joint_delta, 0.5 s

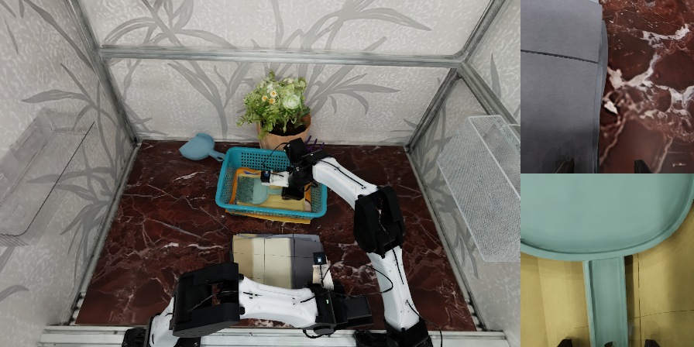R joints 28 136 116 -51 -7 -57, 468 -35 49, 23 27 -94, 97 -10 21, 46. L joints -85 116 79 -33 -39 -82, 143 -126 67, 65 -22 -73, -2 -96 27, 37. Camera -126 67 891, 62 -1 -78, 1 -100 2

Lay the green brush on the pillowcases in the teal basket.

R497498496496504502501 L496500487477481485501
